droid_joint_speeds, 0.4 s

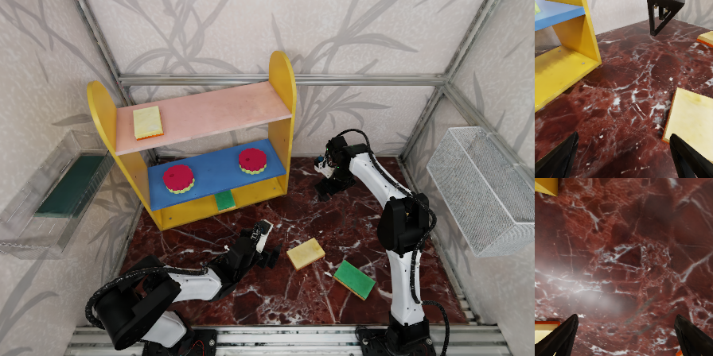R joints 15 129 119 -70 -1 -16, 463 -177 102, 17 6 -98, 52 -85 4, 93. L joints -45 84 21 38 -11 -2, 285 59 88, 75 -50 -42, -57 -82 -3, 93. Camera -116 60 879, 64 0 -77, 0 -100 0

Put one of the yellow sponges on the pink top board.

[0.00, 0.00, 0.00, 0.00, 0.00, 0.00, 0.00, -0.08, 0.06, 0.19, -0.07, 0.53, 0.19, 0.00]
